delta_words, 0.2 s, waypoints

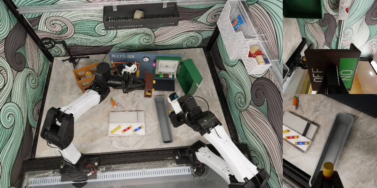R 144 814 296, -36 85 39, 87 16 47, 12. L -5 697 407, 99 1 -14, 2 -100 4, 13. Camera 992, -1 89 46, 100 1 0

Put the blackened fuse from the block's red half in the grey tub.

R right 2 down 22 near 3 tipnear 5 cw 10 tipright 4 close 12 L right 0 tipaway 0 close 13
